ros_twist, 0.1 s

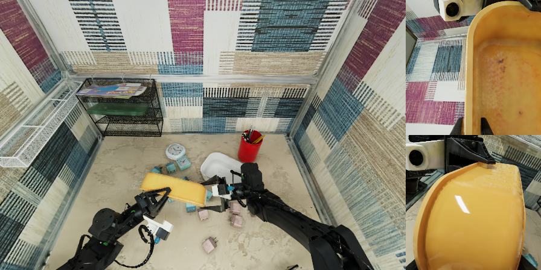R 255 -30 209, -5 99 -14, 94 9 33, 76. L 246 88 261, 57 -81 15, 21 -4 -98, 17. Camera -44 -18 840, 69 -2 -73, -2 -100 1

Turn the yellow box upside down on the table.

right_twist: {linear: {x: 0.000, y: 0.000, z: 0.000}, angular: {x: 0.00, y: 0.00, z: 0.00}}
right_gripper: {position: 0.036}
left_twist: {linear: {x: 0.002, y: -0.003, z: 0.000}, angular: {x: 0.01, y: 0.03, z: -0.03}}
left_gripper: {position: 0.058}
